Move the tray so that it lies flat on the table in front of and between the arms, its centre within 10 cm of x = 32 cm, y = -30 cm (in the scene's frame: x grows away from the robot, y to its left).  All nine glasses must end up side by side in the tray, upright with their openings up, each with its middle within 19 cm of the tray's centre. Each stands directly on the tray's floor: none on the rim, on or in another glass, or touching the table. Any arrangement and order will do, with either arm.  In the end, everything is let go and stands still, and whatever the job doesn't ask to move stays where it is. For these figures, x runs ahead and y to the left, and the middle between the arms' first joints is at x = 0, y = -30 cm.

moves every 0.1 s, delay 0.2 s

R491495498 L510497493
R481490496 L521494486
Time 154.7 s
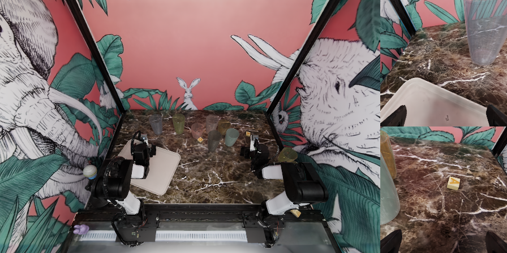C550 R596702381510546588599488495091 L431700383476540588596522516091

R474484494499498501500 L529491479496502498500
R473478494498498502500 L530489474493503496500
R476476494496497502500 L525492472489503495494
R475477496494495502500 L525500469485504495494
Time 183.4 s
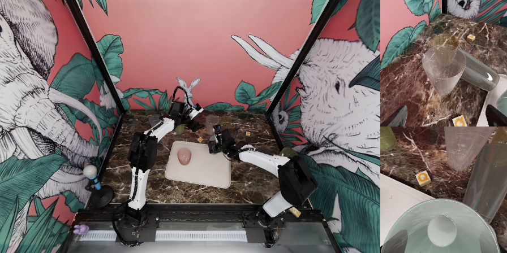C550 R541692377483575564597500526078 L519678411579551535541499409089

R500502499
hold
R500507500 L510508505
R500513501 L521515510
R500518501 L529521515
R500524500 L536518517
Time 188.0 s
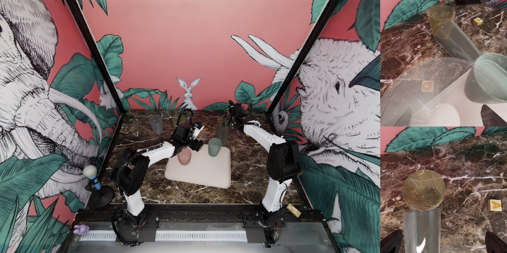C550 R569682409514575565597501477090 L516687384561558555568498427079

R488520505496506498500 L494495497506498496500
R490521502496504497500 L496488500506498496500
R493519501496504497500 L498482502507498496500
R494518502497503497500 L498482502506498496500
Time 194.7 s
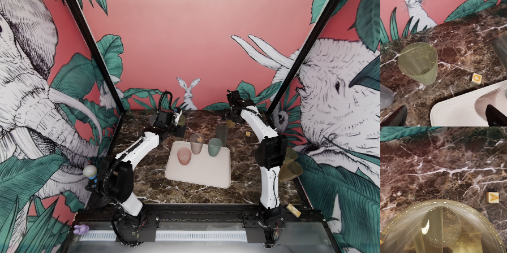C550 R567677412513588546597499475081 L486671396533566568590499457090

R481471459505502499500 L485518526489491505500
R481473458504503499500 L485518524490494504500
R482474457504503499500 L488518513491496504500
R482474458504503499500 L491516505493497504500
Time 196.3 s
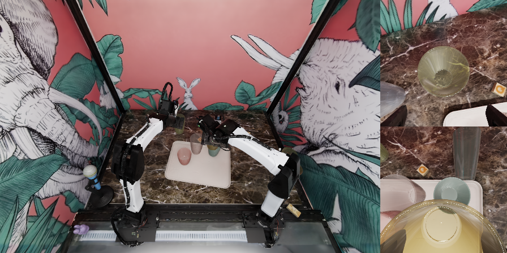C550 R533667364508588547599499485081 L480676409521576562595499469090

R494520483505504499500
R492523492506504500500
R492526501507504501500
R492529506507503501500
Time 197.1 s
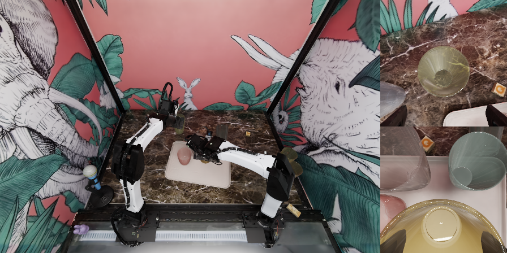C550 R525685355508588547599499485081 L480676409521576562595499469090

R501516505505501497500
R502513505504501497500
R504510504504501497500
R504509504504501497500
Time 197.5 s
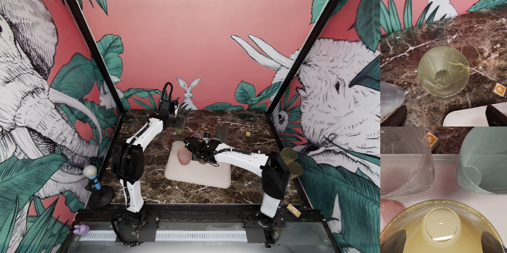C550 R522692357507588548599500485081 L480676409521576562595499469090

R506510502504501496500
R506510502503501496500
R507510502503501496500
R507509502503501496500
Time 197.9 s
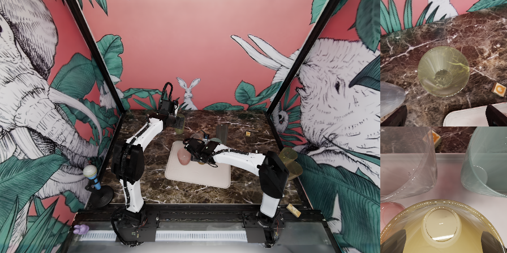C550 R521695358506587548599502485081 L480676409521576562595499469090

R507507501503501496500
R508504501503501496500
R508502500503501496500
R509501500503501495500
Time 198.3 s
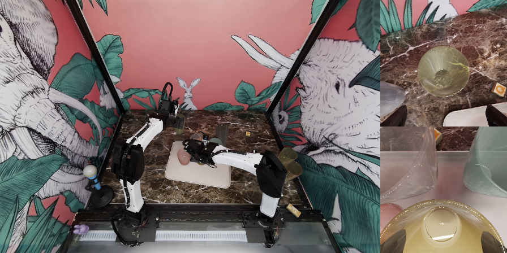C550 R521697358506587549599502485081 L480676409521576562595499469090

R509501500503501495500
R509501500503501495500
R508501500502501496500
R506499500502501497500
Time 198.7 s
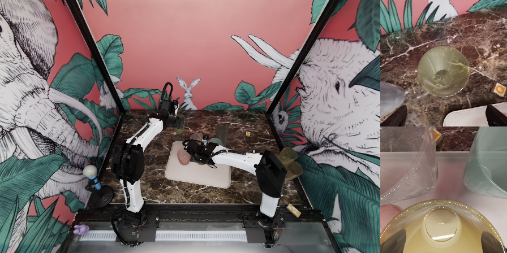C550 R521698358507587549599501484081 L480676409521576562595499469090

R503498500
R502499499
R502499499
R501500498
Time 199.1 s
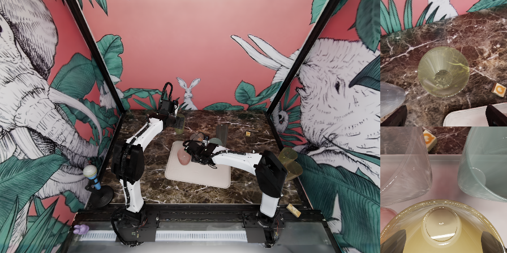C550 R523698359510586551599499484081 L480676409521576562595499469090

hold
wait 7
R498505498 L502509507
R497512496 L503517514
R497517496 L505526521
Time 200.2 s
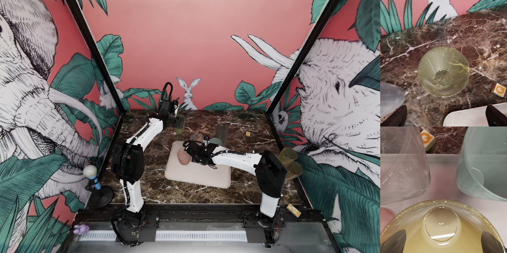C550 R523698359511586551599498484081 L480676409521576562595499469090

R496519499 L506531525
R495516503 L507528527
R495513504 L509520529
R494509504501500502514 L509514529504500499500
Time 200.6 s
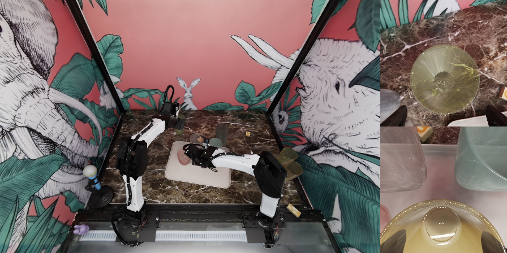C550 R524702356511586550599497484081 L481686413520578560595499469090

R496506504501500501510 L509514528504500499500
R496505503500500501507 L507511523503500499500
R497505503 L505509518
R496492495 L504503512502500500494
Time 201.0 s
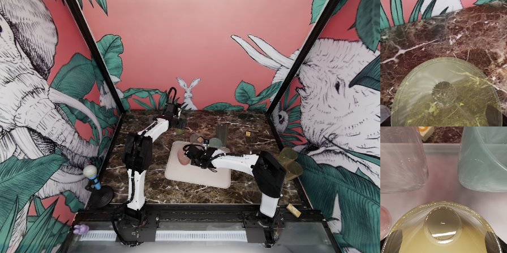C550 R523704357510586551599498484090 L483693420520577560595499469090

R495479486 L503498509502500500494
R495476485 L502497508502500500488
R500463489 L502498507502500500488
R507451494502501502500 L502500506501500500488
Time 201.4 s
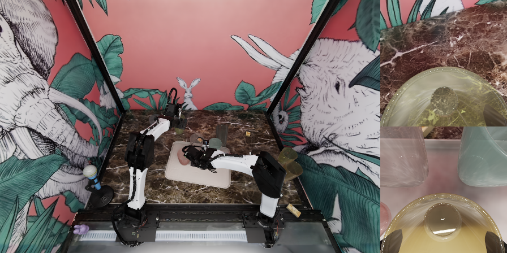C550 R522703354511586550599497485090 L484695422520577561595499469083

R510448497502502503500 L502500506501500500494
R516451506500501505500 L501500506501500500494
R524458514497501505500 L501500504501500500494
R530466521495500506500 L501501502501500500504
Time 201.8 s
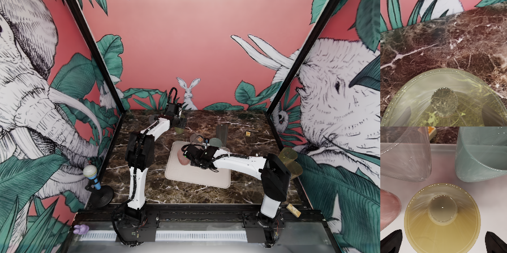C550 R523693352509586550599498485090 L485694424520576561595499469081

R529469524493499508500
R524473524492496510500
R520476524491494511500 L500501501
R517480524491493512500 L500487496
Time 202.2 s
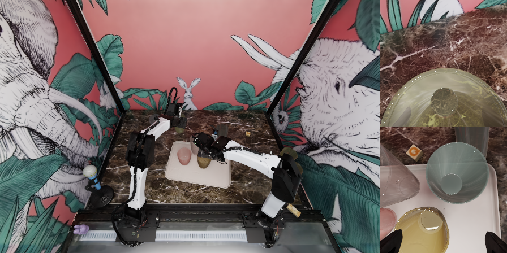C550 R533685360509588547598501480090 L485694424520576562595499469081

R515483524492492512500 L500473492
R507486516494492510500 L500470491
R505489516494491510500 L501461481
R505493518494492510500 L501453472501501500500
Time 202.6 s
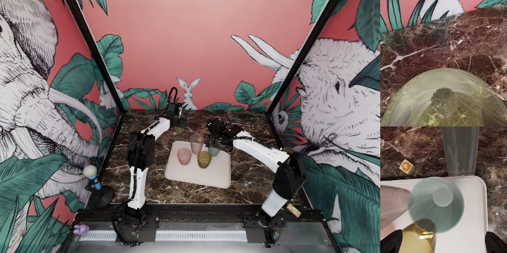C550 R542682369502592540597507478090 L485694424520576561595499470081

R503495518494492510500 L501450470
R509498523493493510500 L503450463502502499500
R510498526492492511500 L503458458501503499500
R512499530492492512500 L501472450499503500500
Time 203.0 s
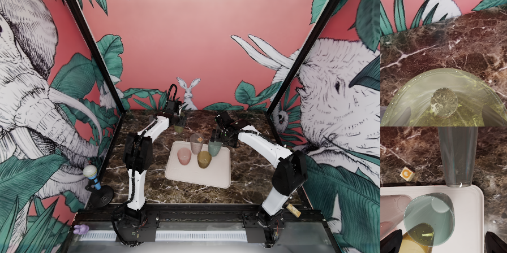C550 R547681375495593536597513480090 L484685420520576562595500469081

R514501531492492513500 L500479447499503500500
R512505529492491513500 L500488446
R510506528492491513500 L501493448500502499500
R508508529493491513500 L502500452
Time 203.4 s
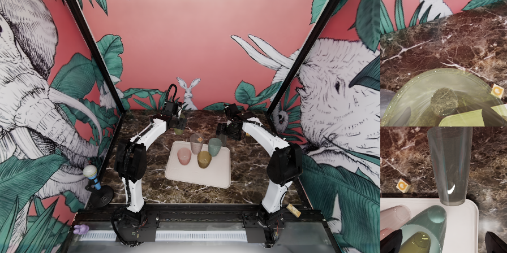C550 R555683386487595529596519479090 L485679407522576561594500466081

R506508528494491513500 L503502458503502498500
R501504518496492510500 L502498472504501498500
R498503516496492510500 L502498482504500497500
R497502514497493509500 L502498489505499497500
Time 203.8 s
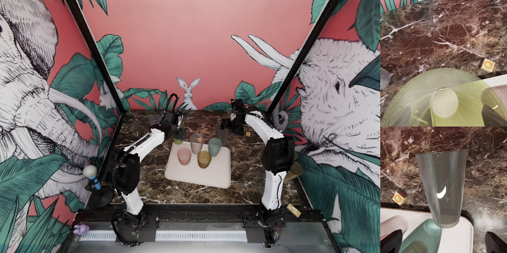C550 R561688396479595522595525480090 L485684392522579557593501463081

R497502518497494509500 L502502488505499497500
R500503512497495508500 L502500488504500498500
R500502509498496507500 L502493492504500497500
R498500506498496506500 L502486496505499497500
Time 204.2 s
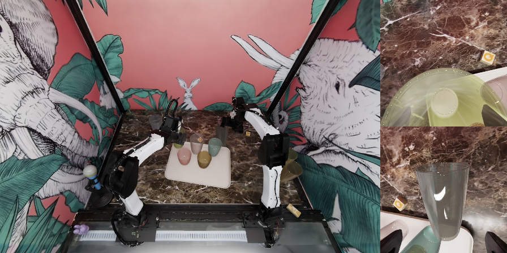C550 R562691402475595518594528483090 L485688389522579558593501463081

R496498508499496506500 L502484497505499497500
R496498509500497506500 L501486495504500498500
R498500507499497506500 L501488494503500498500
R499500507499497506500 L501489493502500498500
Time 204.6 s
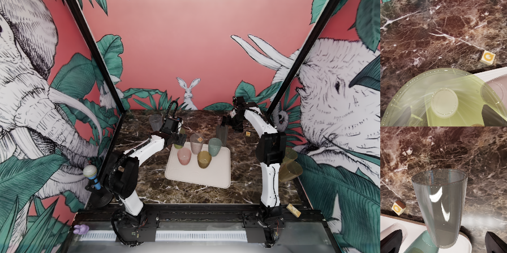C550 R562693405474595517594529483090 L485689389523578559593500463081

R499499508500497506500 L501490495
R498498505500497506500 L501494497
R496497502500497505500
R495495502500497505500 L500503498
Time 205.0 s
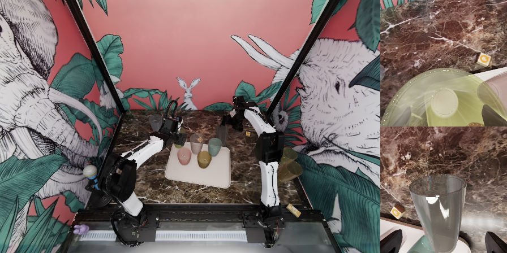C550 R563694407473595516594529483090 L485685388524575561593500463081

R495495502500497505500 L500503499
R495495501500497505500
R496496500500497505500
R497497500500498505500
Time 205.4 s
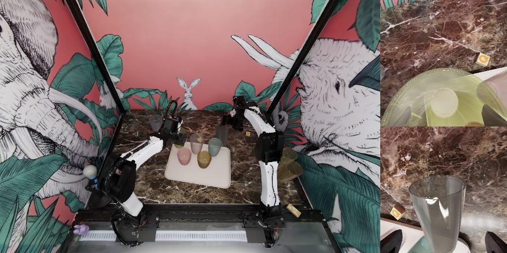C550 R563694408473595516594530484090 L485685387524575561593500463081

R498498501500499503500
R499498501
hold
hold
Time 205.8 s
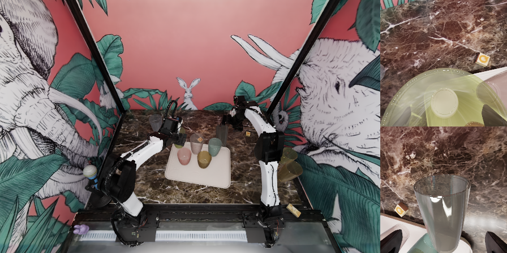C550 R563693408469594516593533485090 L485685387524575561593499463081

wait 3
R497510503499501500500 L500509498
R494521505499503500500 L499517497
R490532508 L499524497
R487539509 L500524499
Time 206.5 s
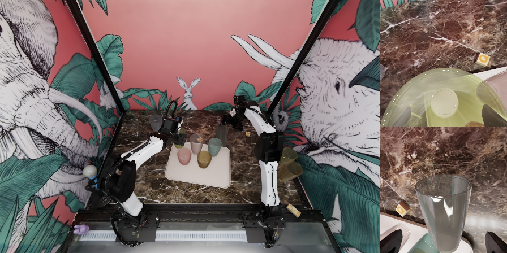C550 R562694408469594515593534485090 L485686387524576561593500463081

R486539508 L502516504
R486536508 L503511506503500499500
R490524507 L503506506503500499514
R494514505 L503503505502500499510
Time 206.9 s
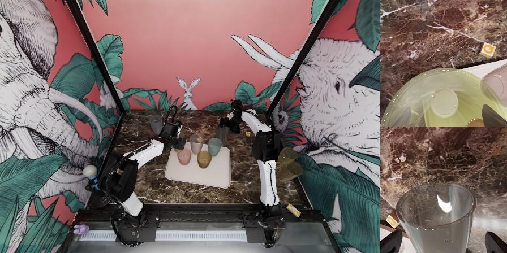C550 R560704410468594514593534483090 L484693385524577559593500463081

R497508503501502500494 L502502504502500500507
R497507501500502499494 L501504503
R498507499500502499488 L497495494
R498507499499502499488 L493487486
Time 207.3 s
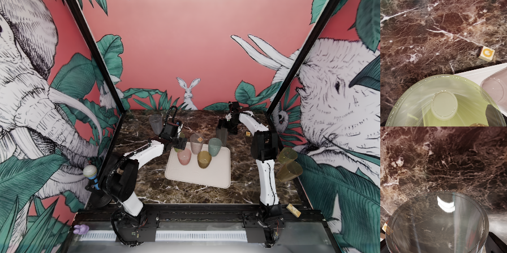C550 R558707411468593516593534484086 L485692386525575561593499463090

R498507498499501499488 L489476477
R498507498499501499488 L486468470
R498507498499501499494 L488476474
R498507498499501499494 L482482480496498502500
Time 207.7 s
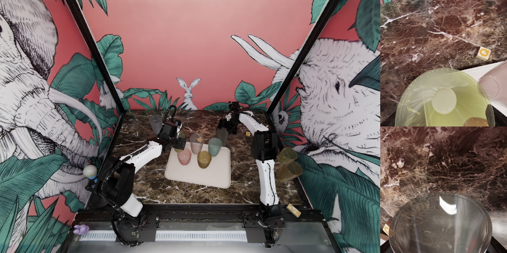C550 R558707412468593516592535484079 L484687383525574562593500463090

R498507498499500499494 L475486486494497502500
R498507497499500499504 L477489490494497502500
R498506497 L475481500497496501500
R498505496 L476478507499495500500
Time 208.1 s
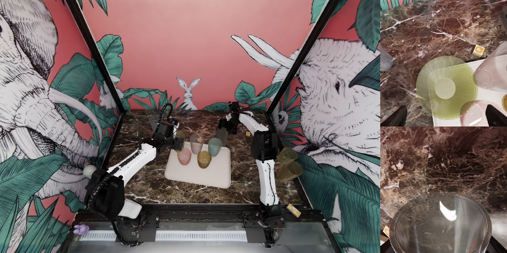C550 R558708412468593517592535482079 L480679377524575562593500464090

R498504495 L473482514499494500500
R498505495 L472486518499494500500
R498490495 L474492520499494501500
R499475495 L477499521498494501500
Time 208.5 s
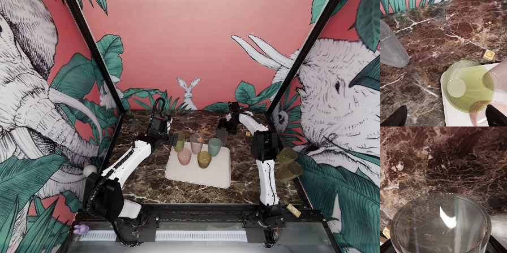C550 R558708412468593517592535483079 L472673380519574564596500472090

R499469495 L483504516497496501500
R506457496500499500500 L485504515497497501500
R514450495502500500500 L485502516498497501500
R520445494503500500500 L484501518499496500500
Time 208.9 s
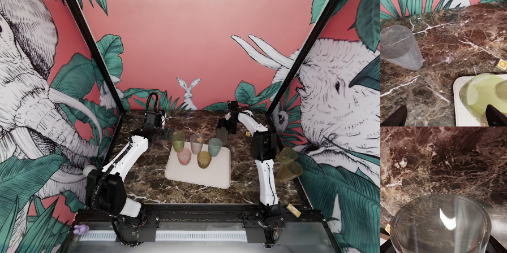C550 R557705412470594516593533483079 L465672386514574565598500479090

R517450496504500500500 L487502514499497500500
R520441495508499499500 L487503514499497500500
R522434493511499499500 L486502517499496500500
R522424490514498498500 L484502520500495500500
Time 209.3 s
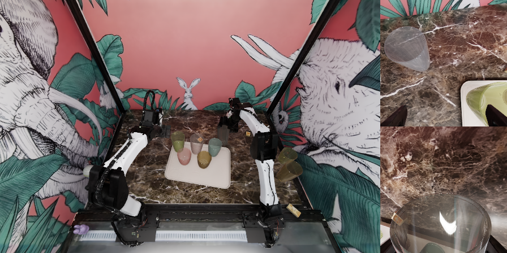C550 R559699409471595513593531482079 L461672390511575565599500484090

R519432493513499499500 L488502516500497500500
R515447495510499500500 L492501511
R510453490509499499500 L490500514500497500500
R506450483510498498500 L485500519501496500500
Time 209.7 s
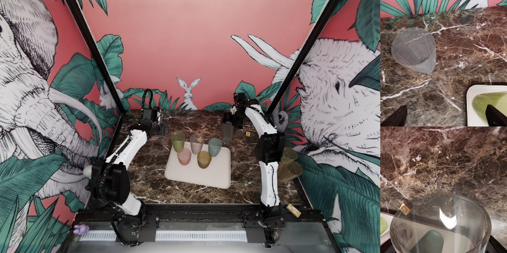C550 R562687408472594519594531485079 L458674393508576564599500487090

R504438478513498498500 L481503522501495500500
R496429477518498498500 L477506524500494500500
R486430477520497498500 L475505527501494500500
R487446485516498499500 L481501523501496499500
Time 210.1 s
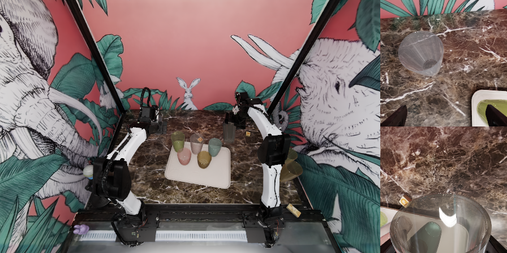C550 R564681402475594521595529486079 L454674397506576564600500491090

R484455488516499499500 L482501522502497499500
R484461489516501499500 L482501522
R480461483518501499500 L486501519
R474453482521500500500 L491501514
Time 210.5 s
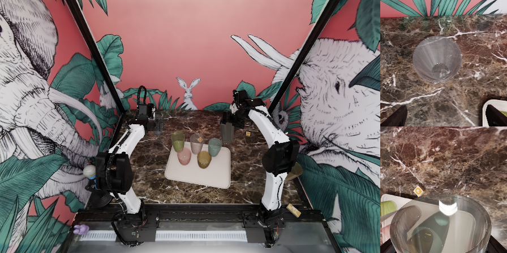C550 R557671395476593529596527494079 L448676403502576564600500496090

R471449483524500501500 L497500508
R473450486525501501500 L499498507
R474456488525502502500 L499498507
R474458489525503502500 L499498507
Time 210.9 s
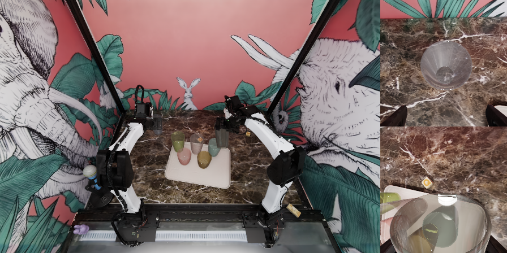C550 R546668385478590537597523501079 L445677405502576565600500498090

R473460489525503503500 L498499506
R473459490526502503500 L498500504
R474459490527502504500 L498501502
R474459490527503505500
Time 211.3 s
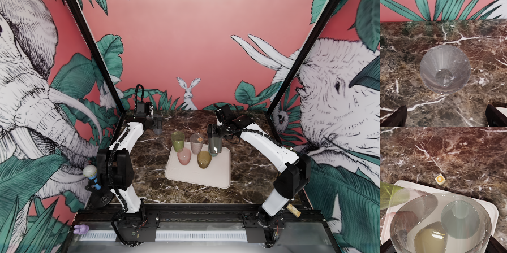C550 R535666376479585548598519509079 L445676406503576566600500496090

R474460490528503507500
R473461490528503508500
R474462490528503509500
R473461491528503510500
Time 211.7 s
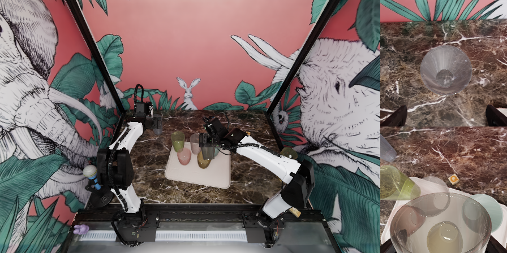C550 R524667366478577559597513518079 L445676407503576565600500496090

R473460491528503511500
R473460491528503512500
R472459491528503513500
R472459490528502514500
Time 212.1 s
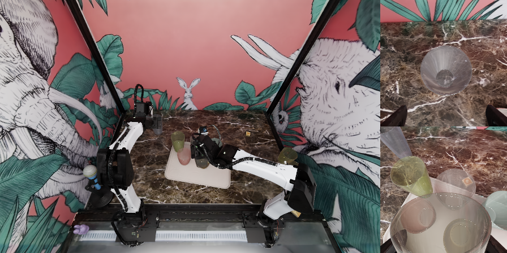C550 R513670357475567570596508526079 L445676407503575566600500496090

R471460491528502514500
R470463491527502514500
R468467493526502514500
R466473493524502513500
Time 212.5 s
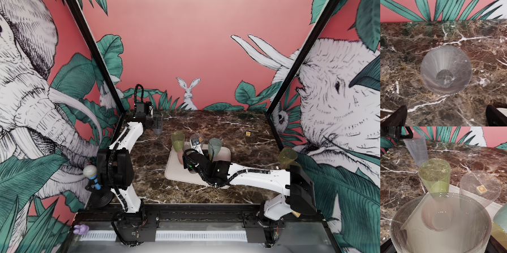C550 R503671348468551580594506534079 L445676407503575566600500496090

R466479496523501513500
R466480497523501514500
R468483503522501515500
R469484507521501516500
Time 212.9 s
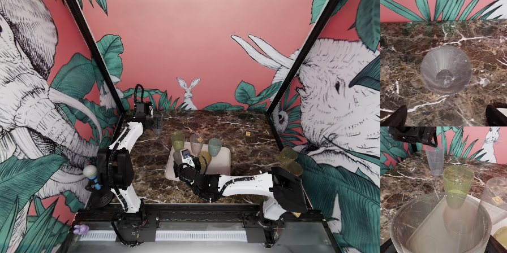C550 R492675342461535585591501541079 L445676407503575566600500496090

R479475510516502516500
R484474512515502516500
R487473512514501516500
R487479513513501515500
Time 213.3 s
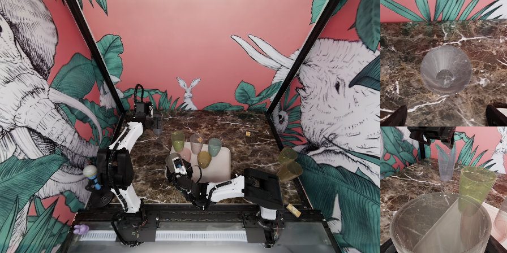C550 R483683341457522587589497545079 L445676407503575566600500496090

R490482512510501512500
R493480512508501512500
R494476511507501512500
R494477511506501512500
